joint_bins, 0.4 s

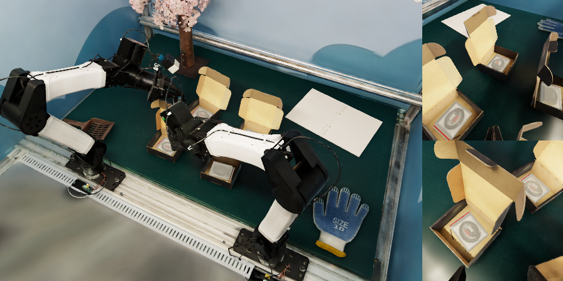R joints 74 84 57 -20 24 21, 173 56 152, 57 49 -66, 68 -73 3, 55. L joints -9 65 43 -17 48 27, 275 133 194, 39 -81 -44, -89 -45 5, 0. Camera -366 -309 899, 57 29 -77, 45 -89 0

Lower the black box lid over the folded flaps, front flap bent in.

128 123 126 128 127 121 152 123 130 124 133 126 127 0
